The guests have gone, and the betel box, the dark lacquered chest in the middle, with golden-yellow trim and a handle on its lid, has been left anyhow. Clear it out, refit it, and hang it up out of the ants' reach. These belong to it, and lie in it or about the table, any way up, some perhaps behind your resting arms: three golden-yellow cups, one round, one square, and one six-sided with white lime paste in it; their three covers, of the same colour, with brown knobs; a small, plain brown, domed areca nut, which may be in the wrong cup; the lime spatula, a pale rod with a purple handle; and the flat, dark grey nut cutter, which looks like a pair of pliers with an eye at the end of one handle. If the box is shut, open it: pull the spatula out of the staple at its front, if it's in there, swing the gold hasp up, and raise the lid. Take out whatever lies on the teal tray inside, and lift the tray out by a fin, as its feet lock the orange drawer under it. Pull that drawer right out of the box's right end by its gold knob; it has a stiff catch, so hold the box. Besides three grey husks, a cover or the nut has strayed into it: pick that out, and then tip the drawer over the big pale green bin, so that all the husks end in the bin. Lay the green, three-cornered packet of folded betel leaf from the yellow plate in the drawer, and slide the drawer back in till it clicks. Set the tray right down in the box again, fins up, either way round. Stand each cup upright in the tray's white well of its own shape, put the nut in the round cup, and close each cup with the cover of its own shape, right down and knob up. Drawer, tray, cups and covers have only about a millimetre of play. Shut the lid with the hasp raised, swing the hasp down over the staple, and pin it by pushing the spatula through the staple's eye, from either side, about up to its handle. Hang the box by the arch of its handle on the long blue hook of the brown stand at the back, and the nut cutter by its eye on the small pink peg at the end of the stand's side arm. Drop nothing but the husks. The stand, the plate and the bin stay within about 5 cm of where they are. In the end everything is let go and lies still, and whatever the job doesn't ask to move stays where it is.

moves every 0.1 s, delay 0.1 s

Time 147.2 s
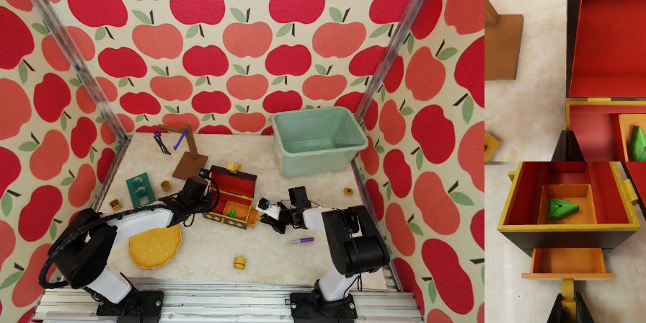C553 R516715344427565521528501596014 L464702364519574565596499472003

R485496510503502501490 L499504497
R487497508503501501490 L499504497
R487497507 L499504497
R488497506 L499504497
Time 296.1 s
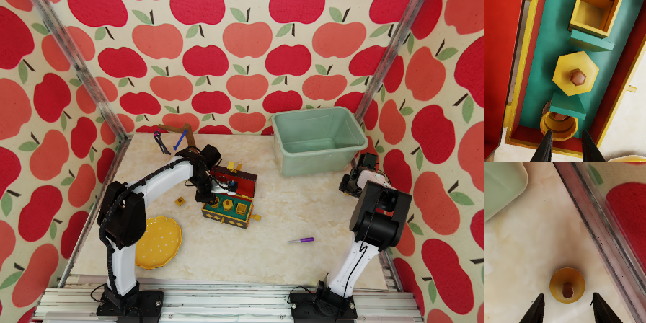C553 R611715376520592534587499450048 L471701356518598496500496400028

R503506507 L499480505504500498500
R502503504 L499481505504500498500
R501500503 L499481505504500498500
R501499502 L499481505504500498500
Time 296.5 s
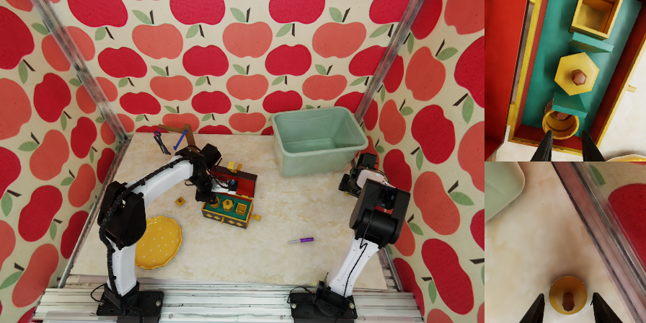C553 R612716377520592533586500450048 L471700357518598496500496400028

L499482504504500498500
L498485503503500498500
L498491502
L499498501
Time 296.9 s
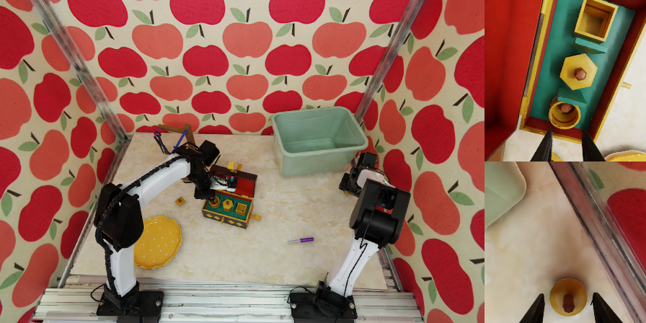C553 R612716378520592534586500449048 L471695358520598500500500400028

L500503500
L501503499
L501503499
L501503499
L501503499
L501503499
L501503499
L500503499
L500503500
R499500499500499500460 L493503501500496501516
R499500499500499500460 L487503502501491502516
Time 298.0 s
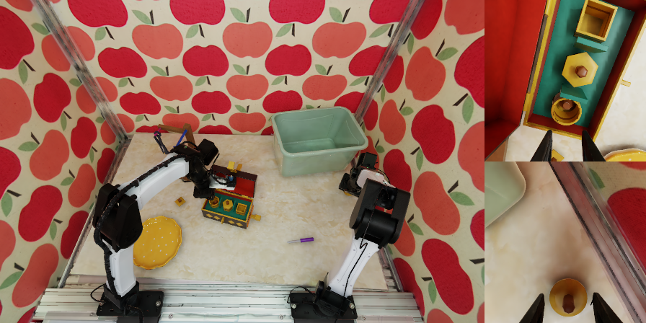C553 R612716378520592534586500449039 L471695358520598500500500400031

R494489497500498500471 L473504499501485503509
R489477494500496501490 L460501497501479503500
R489477494500496501491 L466495499502482502500
R479472487500493501491 L471492502504483502500
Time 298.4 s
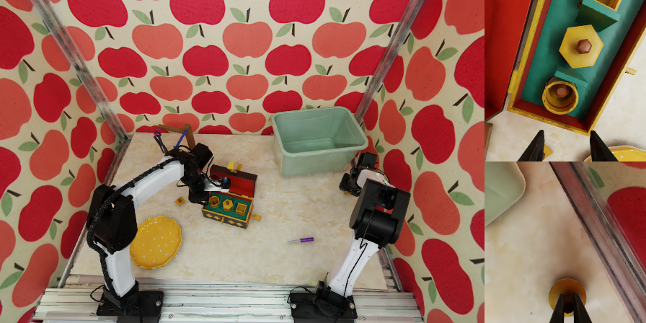C553 R612716377520592533586500449010 L463698356517599499512497401043

R469468483502490500491 L475494502504484502500
R459467477502488500491 L471499498502483502500
R465475479501489500491 L477499498501486502500
R467477480500489500491 L475499503502485502500
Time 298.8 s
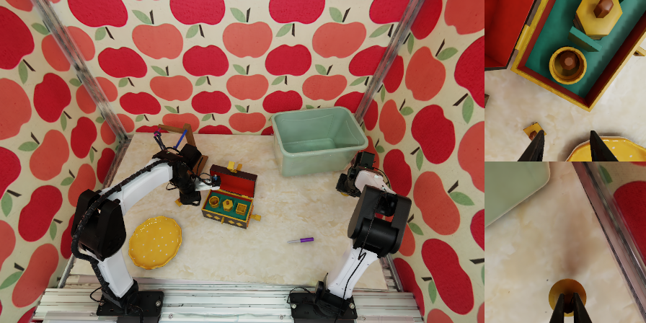C553 R605709373518592536590500456010 L455697355516599502526498404043

R467480477500489501491 L475501505503484502500
R461479471499488501491 L471503503502482503500
R467481477500490501491 L476501503502486502500
R467479478500490500491 L479503509503486502500
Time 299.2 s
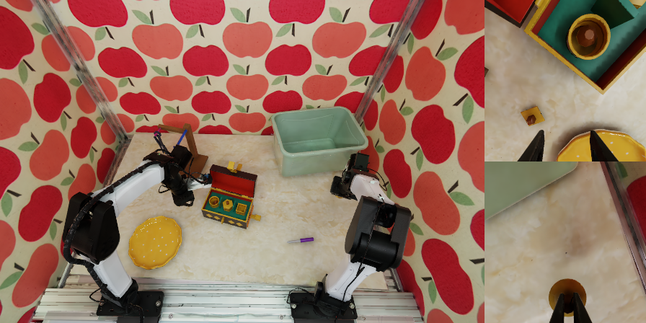C553 R595703368515592537593499464010 L448698355514599504540498408043

R467482475499490501491 L480508512504485502500
R461482469498488501491 L477512514503483503500
R469484474499491501491 L480510512503486502500
R469484474499490500491 L482515516502486502500
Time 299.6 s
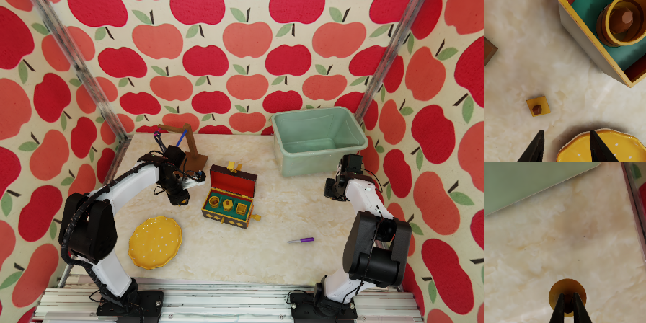C553 R586698363512591540596499473010 L442700358512599507551500414043

R468485472498490500491 L483522519501486502500
R462484467497488500491 L481530521500484503500
R471487473498491500491 L484528516499487503500
R472486474499491500491 L487525511498490503500
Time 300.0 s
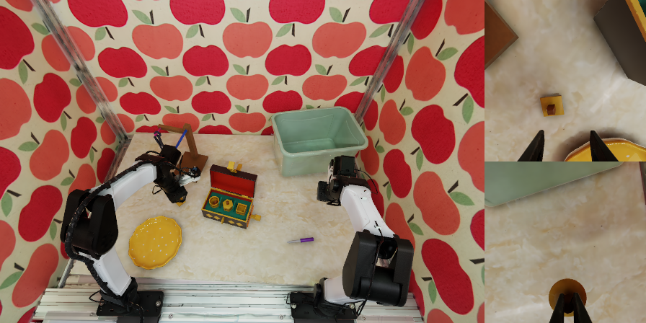C553 R575691358508590542599498485010 L437705363510599509563501422043

R470487473499491500491 L489521507497492503500
R464484471499489500491 L488523506496492503500
R461481474502488500491 L489519505497493503500
R461481478503488500491 L492512505499495503500
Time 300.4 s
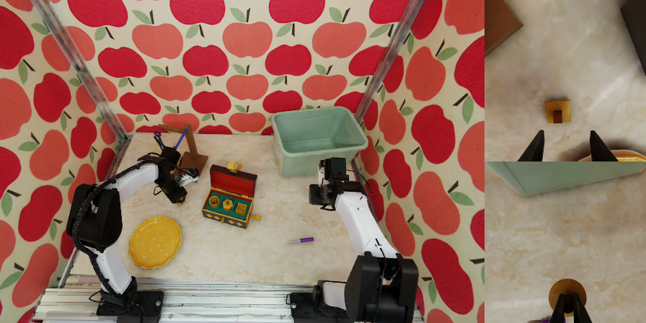C553 R564685353503589545600498497010 L435710364509599506567498426043

R462484480503489501491 L495506505500496503500
R461487485503489502490 L496505504500497502500
R461488489504490503491 L496505504500497502500
R460487492506489503490 L496505504500498502500
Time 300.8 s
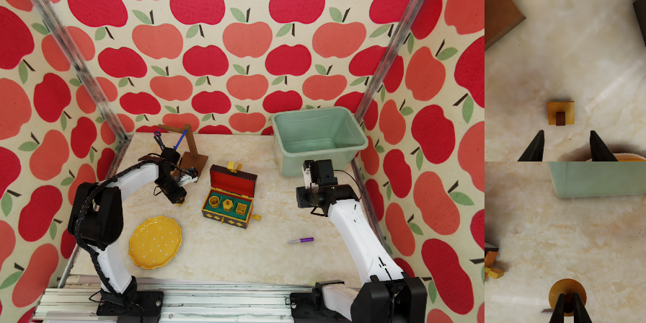C553 R552681351495587548599500510010 L435711364508599506568499427043

R472489494505493503490 L497504503
R471489496506492503491 L498503503
R467490499506491504490 L498500503
R459490499507488505491 L499499503
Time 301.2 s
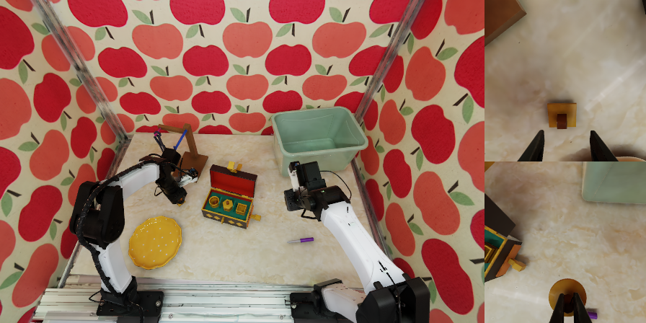C553 R540679349488586549597501523010 L434712365507600506569499428043

R468491500506491505490
R467493502506491505491
R463494502505489506491
R454496501505486506491
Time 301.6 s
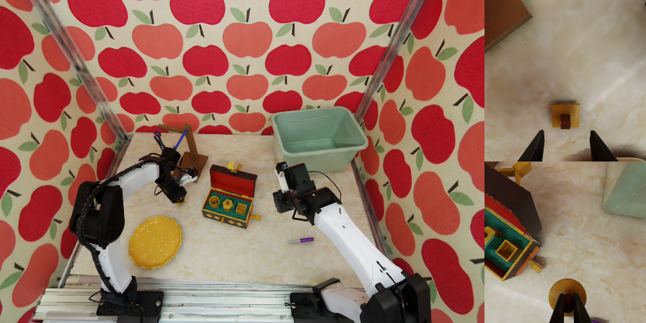C553 R529678348480584551594502534010 L434712366507600507569500428043

R464496501504489506490
R464494502505489506490
R460492503506488507490
R452492502506485507491
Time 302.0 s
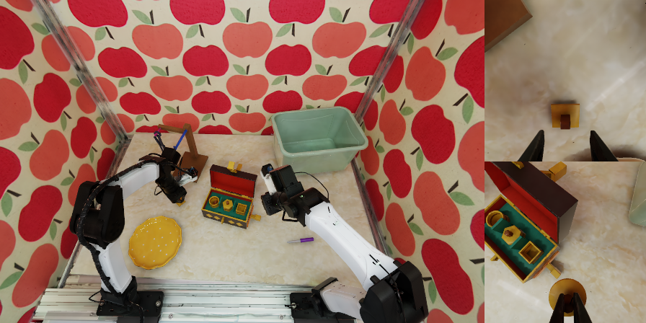C553 R518680348472582549589504545010 L434712365507600507569500428043

R462491502505487506490
R462489503505487506491
R458487503506485507490
R453488502506483506490
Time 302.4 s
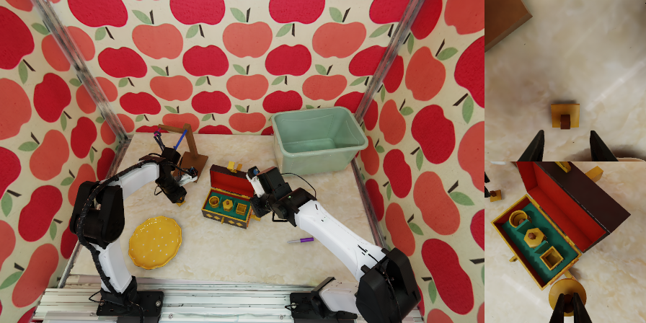C553 R509681347465582546584506554010 L434712365507600507569500428043

R450496498503480504490
R451500498501479501490
R461499499501483500490
R462501502501483497490
